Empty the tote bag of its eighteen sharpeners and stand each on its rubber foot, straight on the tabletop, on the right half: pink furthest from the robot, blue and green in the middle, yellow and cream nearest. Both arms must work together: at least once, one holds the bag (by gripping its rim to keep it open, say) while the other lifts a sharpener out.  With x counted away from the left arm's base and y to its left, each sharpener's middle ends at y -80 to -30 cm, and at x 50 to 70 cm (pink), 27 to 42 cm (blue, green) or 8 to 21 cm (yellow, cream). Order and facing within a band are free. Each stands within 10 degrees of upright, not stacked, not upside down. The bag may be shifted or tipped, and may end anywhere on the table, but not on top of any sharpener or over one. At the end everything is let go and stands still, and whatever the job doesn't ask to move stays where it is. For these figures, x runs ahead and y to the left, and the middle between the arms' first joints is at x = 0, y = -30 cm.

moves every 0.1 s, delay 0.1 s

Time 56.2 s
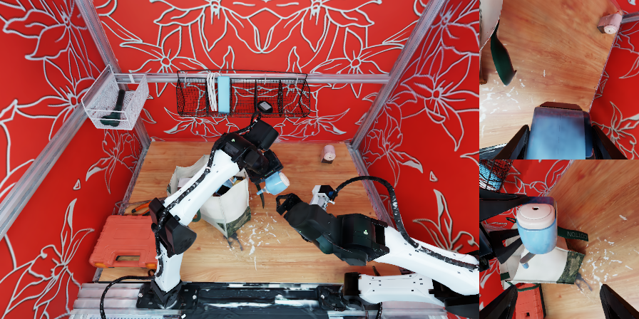C549 R530647332472558576566569472082 L522650362547584528579446529060

R515499501503504497500 L507515492492496501490
R515499501502503497500 L505515493493497502490
R513500500502503497500 L503513493494497502490
R509502500501502497500 L503512493494498502490
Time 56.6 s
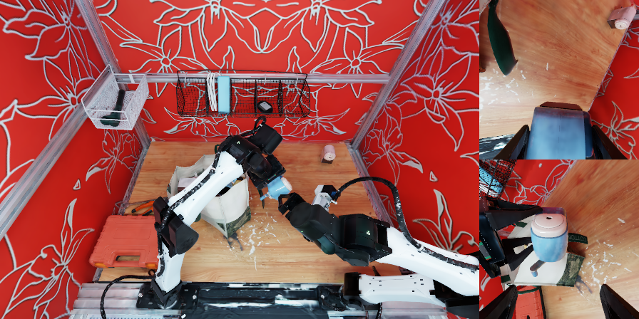C549 R532646332473557578566570472082 L524654359546586523578449536060

R505504500500501497500 L502512493494498502490
R501504500 L503512493495498502490
R500504499 L503512493495498502490
R499503500 L503511493495498502490
